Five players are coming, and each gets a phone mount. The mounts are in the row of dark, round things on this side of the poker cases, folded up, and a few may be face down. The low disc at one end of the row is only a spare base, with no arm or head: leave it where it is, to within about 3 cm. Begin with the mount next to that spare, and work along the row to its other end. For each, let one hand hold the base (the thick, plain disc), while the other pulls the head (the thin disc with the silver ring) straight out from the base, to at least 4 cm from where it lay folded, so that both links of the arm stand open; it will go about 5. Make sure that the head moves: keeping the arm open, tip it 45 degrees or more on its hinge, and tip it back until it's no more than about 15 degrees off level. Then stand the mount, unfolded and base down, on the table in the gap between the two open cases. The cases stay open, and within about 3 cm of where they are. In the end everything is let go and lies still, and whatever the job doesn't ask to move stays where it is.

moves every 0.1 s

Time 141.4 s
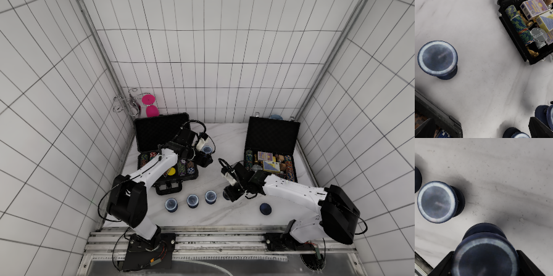C550 R529703329468592520577513563061 L498680367554578532574474438092

R486453495494500524490 L507477479510510483500
R484451494493501528490 L505476473510511481500
R481447495493502531490 L505473470511511480500
R477447493493502533490 L507471471512512480500
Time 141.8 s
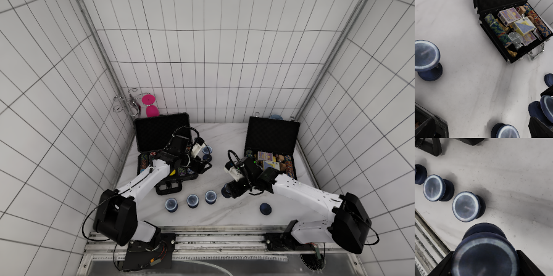C550 R526692328447583515573536559061 L498676357568565533564468431092

R476449493493502533490 L507472471511512480500
R476450493493502534490 L507473471511512479500
R475447494493502534490 L506473470510512479500
R475444495494502535490 L506473469510512479500
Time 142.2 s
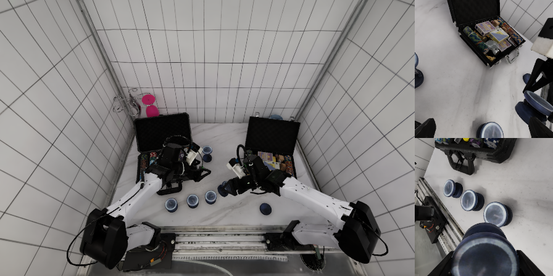C550 R522684326430570511565556552061 L498672348579552531554464424092

R475441495495502536490 L505471468511512479500
R477440496495502536490 L505471467511511479500
R479438497496502536490 L504471467511511480500
R481439498496502536490 L504471468510511480500
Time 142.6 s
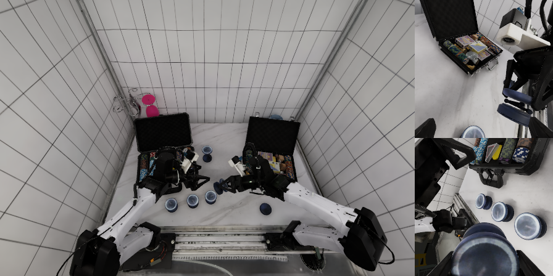C550 R517674325412547511547578542061 L498666337591532528539461417092

R485443498498502535490 L503473471510511482500
R488449499500501530490 L502477477508509485500
R491452500501501527490 L501479480508508487500
R493453500503501525490 L501481483507507488500
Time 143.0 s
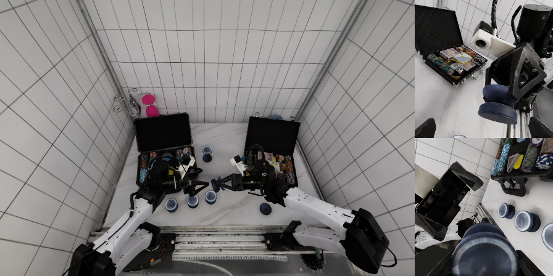C550 R514668325405528512530589534061 L499662330596518523529461412092

R495458500503500522490 L501484484506507490500
R496461499504500520490 L501486486506506491500
R497463499504500518490 L500487488506505492500
R498469499505500515490 L500490490505504494500
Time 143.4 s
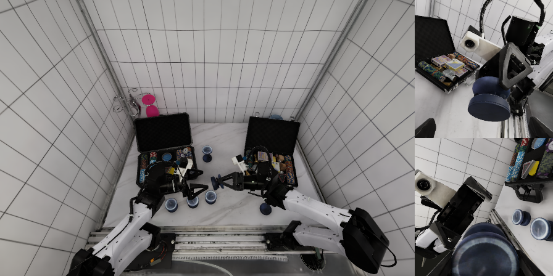C550 R513664325402516513519593532061 L499660327597510520523462410092

R498472499503500517490 L500489490505505494500
R498474499502501519490 L500490490505505494500
R498474499501501521490 L500491489506505493500
R499471499503501520490 L499492491505504495500
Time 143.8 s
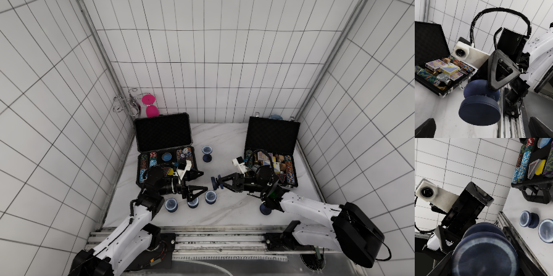C550 R513665325401507514511596527061 L499659324598505518518462409092

R500466499505501518490 L499492494505503496500
R500465499507501515490 L500492496505502497500
R500468499507501512490 L500495497504502498500
R500474499507501509490 L500497497503502499500
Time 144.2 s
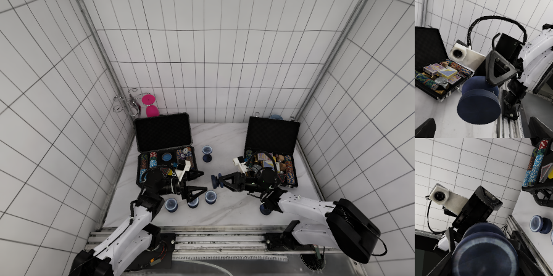C550 R513662325401499514503596527061 L499657324599502517517463408092

R500479499506501507490 L500498497503502499500
R500481499505501507490 L500499498
R500483499504501506490
R500487499503501504490
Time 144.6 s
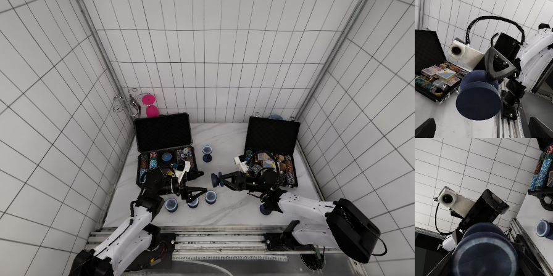C550 R513658325401494515499595530061 L499656323599501515515466407092

R500492499502501502490
R500495500
R501496499
R501496499
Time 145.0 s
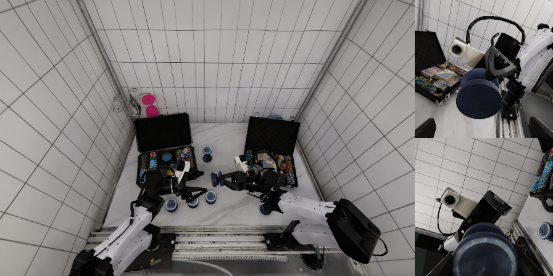C550 R513657325401493515498595531061 L499656323599500515514466407092

R501497500
R500499500
hold
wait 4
L507501502
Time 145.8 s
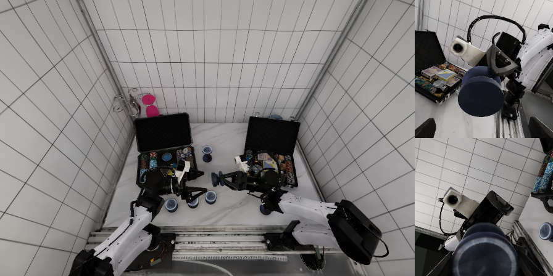C550 R513656325402492515497595532061 L499656323599500515514466407092

L514501503
L524500505
L530497507
L525491509503497499500
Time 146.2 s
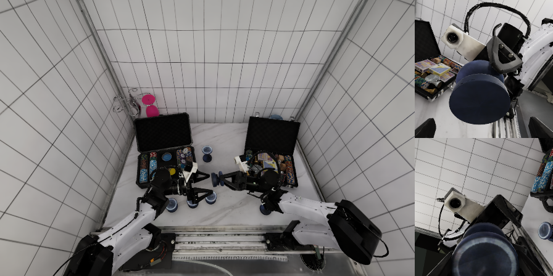C550 R513657325401492515498595531061 L506661323599504512512460409092

L519484511506496498500
L510481509507496497500
L506482507507497497500
L503485505506498497500
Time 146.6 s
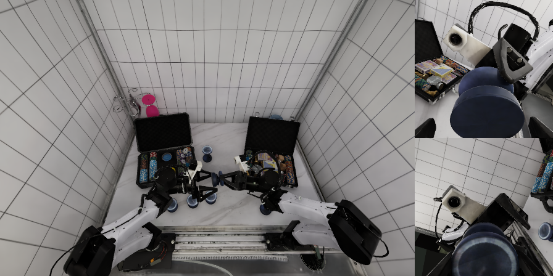C550 R513656325402492515498595532061 L509660325599504514515461409092

L503486503506499498500
L503486502506499498500
L503487502505499498500
L502488501504500498460
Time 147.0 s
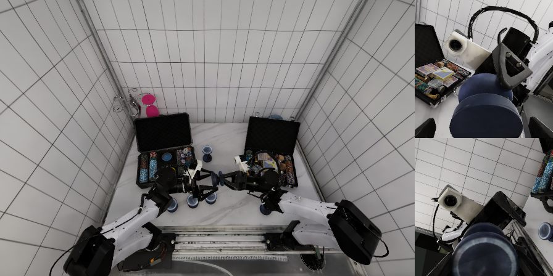C550 R513656325402492515498595532061 L509658325599503515515463408083

L501492501503500499460
L501496500502500499460
L500498501501500500460
L500498501501500500460
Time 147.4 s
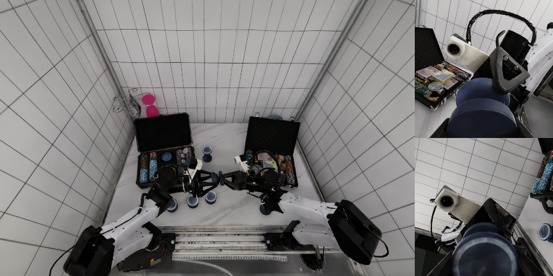C550 R513656325402492516498595532061 L509657325599502515515464408057

L500498500501500500460
R502500499 L500498500
R504500500 L500498500
R513501502
R519501502
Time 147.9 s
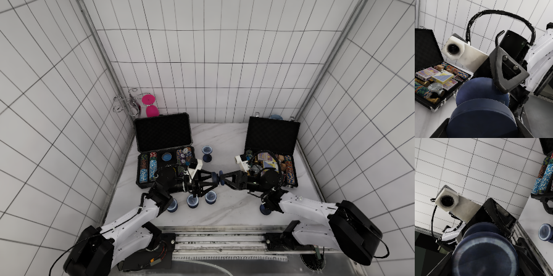C550 R514655325402491515497594533061 L510656325599502515514465407057

R518502502
R518506502 L499503500
R518508503 L499505499
R519508503497501499490 L499505499
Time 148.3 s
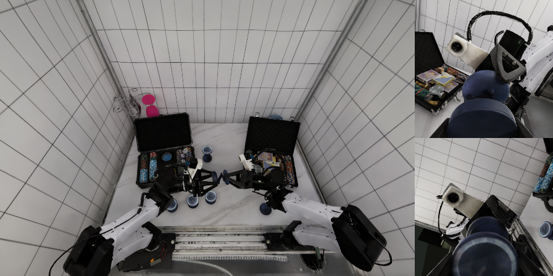C550 R518654325401491512495594534061 L510656325599501515515467407057

R518509504497502499490 L499505499
R515510505497503499490 L499505499
R514511506497503499490 L499505498
R514511506497503499490 L499505498
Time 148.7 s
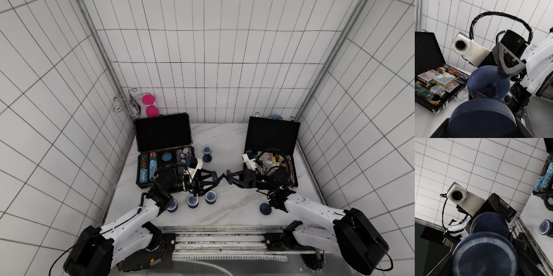C550 R521654325401491511495594534061 L510656326599501516516467407057

R515511506497503499490 L499504498
R513510505497503499490 L500504498
R510509504497503499490 L500503498
R508509504498503499490 L500503498
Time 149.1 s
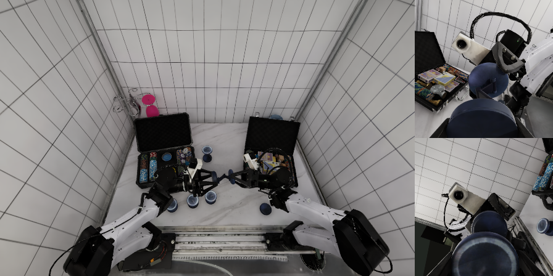C550 R523654325401491511495594534061 L510656326599501516516466407057

R507509504498504499490 L500502498
R507509504498504499490 L500502498
R507509505498504499490 L500502498
R505508505498504499490 L500502499
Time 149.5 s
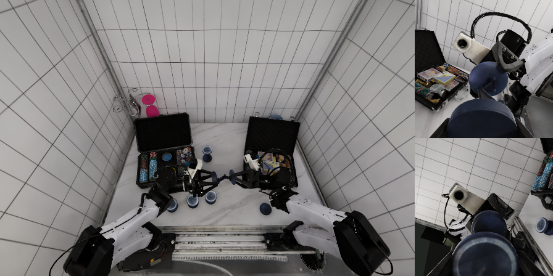C550 R524655325401491512495594533061 L510657325599501516516466407057

R503506504498503499490
R502505503
R501504503
R501503503
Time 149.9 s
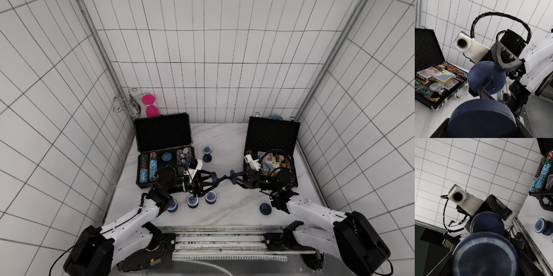C550 R525655326401491514496594533061 L510657325599502516515465408057

R500503502
R500503502
R500503502
R500502502
R500502502 L500498500
R500502502 L501498500
L501498500
L501498500
L501498500
L500497500
R501501501500503498490 L501496498501496501490
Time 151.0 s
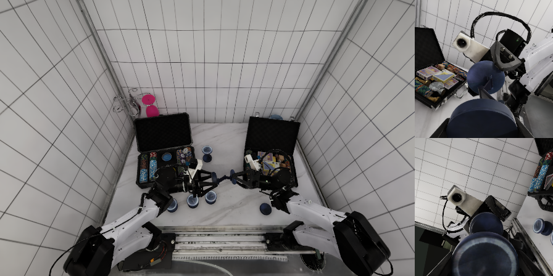C550 R525656326401492514497595532061 L510658325599502515515464408057

R503501502500507496490 L501495496501493503490
R505501502501513493490 L501493493500486506490
R505501503502518491490 L501492492500480509490
R504504507502524488490 L501494494499475512490
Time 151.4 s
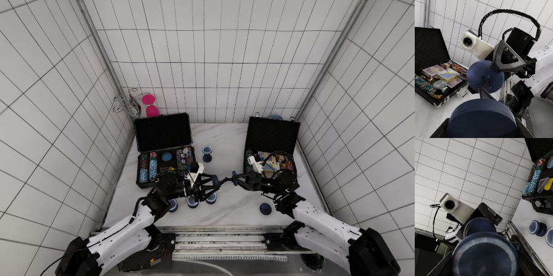C550 R527655324403496523504594534061 L511655321597507525526466410057

R502507512501528487490 L500496498498472514490
R501507515501529485490 L499497502497470515490
R502506515501530485490 L498497504498469515490
R503505514501526486490 L496499506498472514490
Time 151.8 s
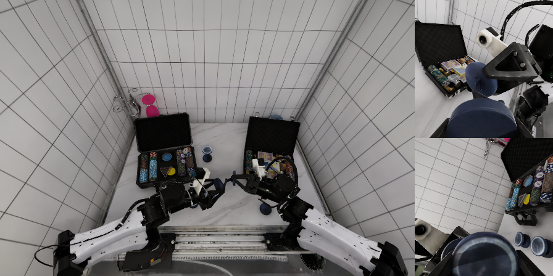C550 R526655325411505545522592532061 L513652316588518544548469418057

R504506512501523488490 L494501507499475512490
R505505511501516491490 L492501510500481508490
R505504510501511493490 L491502511500486506490
R503499505501502498490 L491502509501496502490
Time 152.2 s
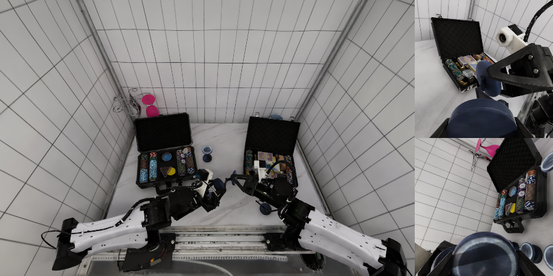C550 R527657327418512557532590528061 L513654317579525556561471427057

R500495500501495502490 L491499508503504499490
R499494498501487506490 L491501509504512495490
R496494495500480509490 L492502508504519491490
R493494492500475513490 L495502505505524488490
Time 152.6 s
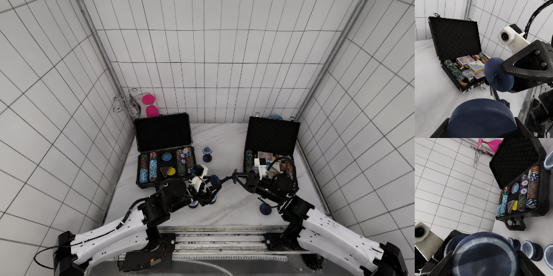C550 R528657329415510551528591529061 L510656322583523551556468424057

R492492490501472515490 L499498502506528487490
R493489489502471516490 L502495499507530485490
R494486487503470517490 L503492499508530484490
R494483484504472516490 L504489495509528485490
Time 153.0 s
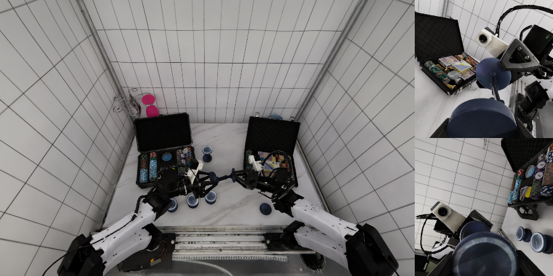C550 R527661332405502530510596526061 L508662328595512529532459414057

R495481480505473515490 L504485492510526485490
R495477478507479512490 L503480487511520488536
R496477477507484509490 L501481487510513491536
R496479478507488507490 L492484488509507494530
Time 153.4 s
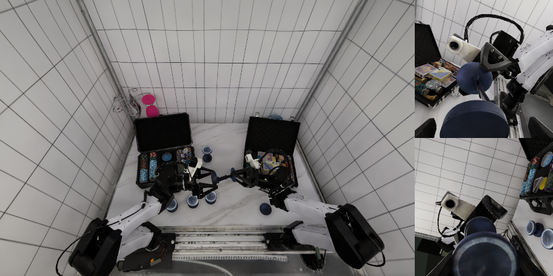C550 R527660331402494519499596527061 L509659326599501510510462408091

R496481480506489505490 L486492494505501497500
R496485482505491504490 L485498499503498499500
R496487484504491503490 L487500500
R497488487504493503490 L490504501
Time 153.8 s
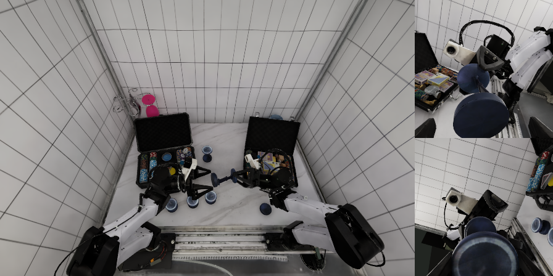C550 R526658329401491514495596529061 L505656325600498508507467406091

R497490491504495502490 L490506502498498501500
R498493494503497502490 L491506502498498501500
R498496497 L491506503497497501500
R499497500 L491506503497497501500
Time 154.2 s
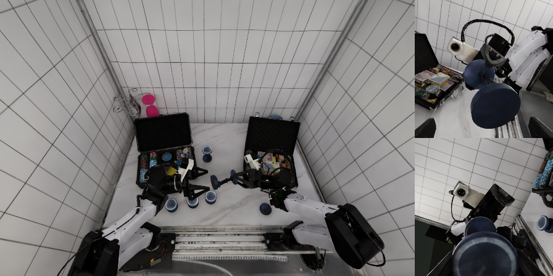C550 R526656326401489509492595531061 L502656324600498508507468406091

R499499502 L492507503497497501500
R499500503 L494507503497497501500
R499501503 L497507504496497501500
R499500503 L499506504497497500500
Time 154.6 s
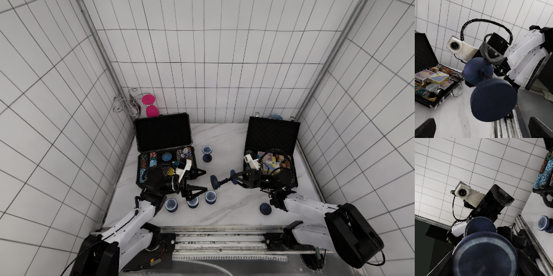C550 R526656326401489509492595531061 L500656324600498507506468406091

R500500502 L499506505497496500500
L499506506497496500500
L499505507498495500500
L500503506499496500500
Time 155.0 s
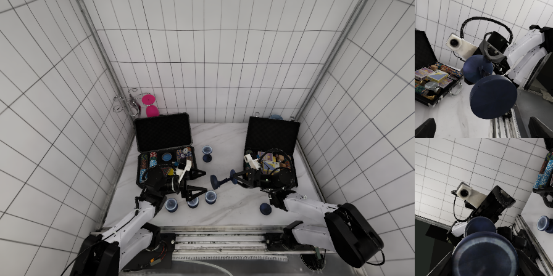C550 R526656326401489509492595532061 L500657323600498507506466406091

L500502506499496500500
L500501505
L500501503
hold
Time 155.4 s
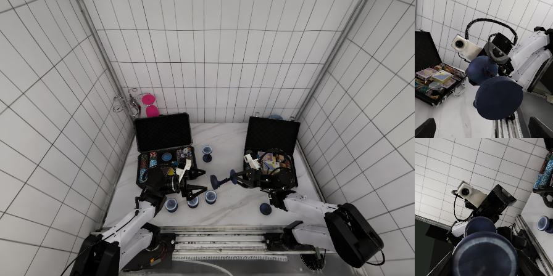C550 R526656326401489509492595532061 L500657325599498510509465407092

hold
hold
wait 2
R500501504501501495490 L501502499499500504500
R501501507501501491490 L501504499498499508500
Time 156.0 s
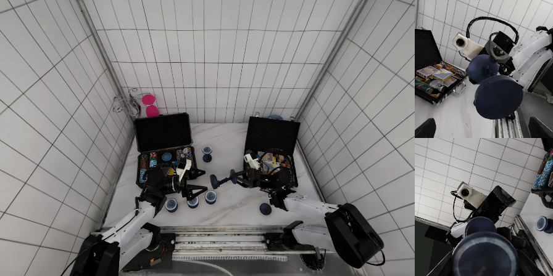C550 R525656327401490510494595531061 L500658325599500511510463408092

R503502516503502484490 L502505500497496514500
R505505522504502478490 L503504501498495519500
R506516531503501473490 L503513501496494523500
R507527533500500471490 L502525501494493525500
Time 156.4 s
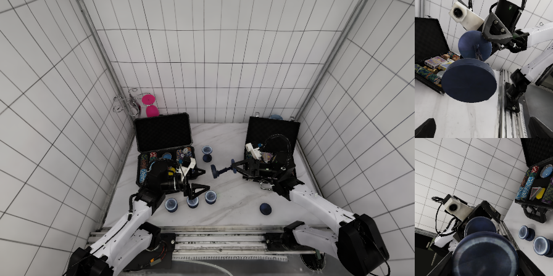C550 R526651338402506517513591540061 L501658325598515516520464409092

R507533523497498476490 L500528500494494521500
R508539521496498477490 L499529500495494520500
R509537522497498477490 L499526501496494520500
R508526522499498480490 L500518502498495517500
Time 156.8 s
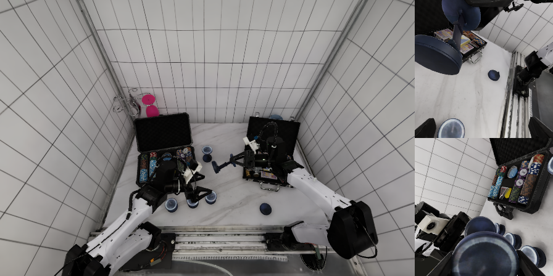C550 R528658347405527518532587539061 L501667325592534519532462413092

R509524524501498480490 L499516502499495517500
R510526524501498480490 L499516503500494518500
R509526522500498482490 L500514503500495517500
R510528524500499481490 L500514504500495517500
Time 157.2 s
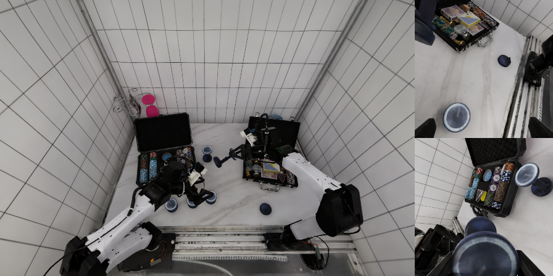C550 R530665360414547521551576541061 L502674324582553521543466416092

R510528525500499480490 L499515505499494517500
R509524525501499482490 L499513504499495516500
R509524527501499482490 L499513504499495516500
R511526527501500481490 L499513505499494517500
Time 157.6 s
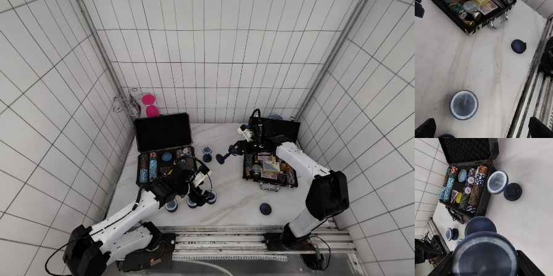C550 R533672371425562524566562542061 L502681324571567522552472419092

R509524526500500483490 L500511504499494515500
R510525527500500482490 L500512504499493516500
R510526528500500481490 L499513505498492516500
R508524524500500482490 L500511505498493515500
